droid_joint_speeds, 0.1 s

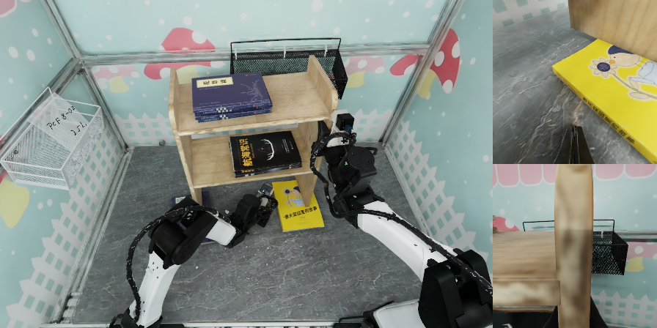R joints 19 80 56 38 10 -3, 442 -184 389, 96 15 24, 15 -99 0, 14. L joints -41 128 61 40 -7 2, 427 -40 12, 75 -48 -45, -58 -81 -9, 0. Camera -133 17 877, 66 1 -75, 0 -100 -2

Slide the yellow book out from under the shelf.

[0.00, 0.00, 0.01, -0.02, 0.00, -0.01, 1.00, 0.01, 0.06, -0.06, 0.12, 0.00, 0.00, 0.99]
